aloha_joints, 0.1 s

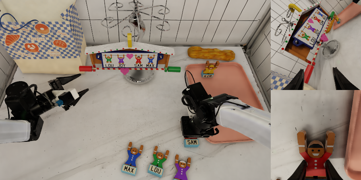R joints 20 95 53 -41 2 20, 277 -207 22, 11 1 -99, -1 -100 -1, 35. L joints 3 101 34 62 54 53, 398 182 164, 61 -79 -5, -55 -37 -75, 51. Camera 4 5 714, 56 -1 -83, -1 -100 1
[0.044, 1.765, 0.598, 1.074, 0.951, 0.927, 0.54, 0.350, 1.664, 0.932, -0.723, 0.028, 0.357, 0.37]

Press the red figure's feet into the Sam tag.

[0.062, 1.815, 0.632, 1.100, 0.928, 1.187, 0.53, 0.353, 1.670, 0.937, -0.739, 0.026, 0.365, 0.00]
